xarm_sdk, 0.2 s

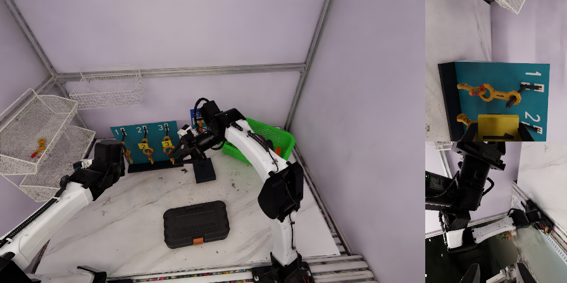R 292 27 325, -30 90 -32, -1 -34 -94, 33. L 388 270 245, 82 30 -49, 52 -3 85, 31. Camera -126 -65 822, 69 -5 -72, -8 -100 -1
right.set_servo_cartesian([291.7, 27.4, 325.2, -108.8, 6.3, 16.6])
right.set_gripper_position(303)
left.set_servo_cartesian([388.0, 270.4, 245.2, 119.9, -10.4, 104.1])
left.set_gripper_position(287)

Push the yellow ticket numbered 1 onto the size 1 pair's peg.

right.set_servo_cartesian([291.6, 27.4, 325.3, -108.8, 6.3, 16.7])
right.set_gripper_position(308)
left.set_servo_cartesian([410.2, 269.3, 263.3, 114.8, -6.4, 106.8])
left.set_gripper_position(0)
